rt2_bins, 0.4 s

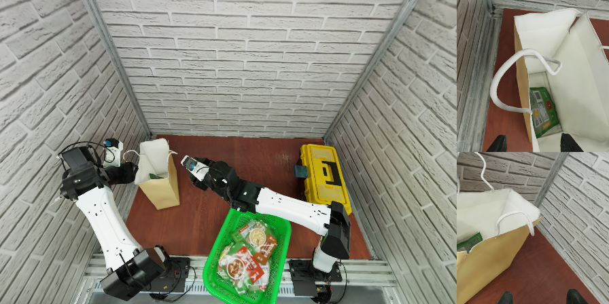R 284 183 332, 67 71 -22, 72 -56 41, 39. L 270 419 317, 72 -4 -70, 4 -99 9, 41. Camera -99 60 890, 63 0 -78, 2 -100 2

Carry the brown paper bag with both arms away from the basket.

0 128 128 128 127 128 128 141 128 128 128 129 128 128 133
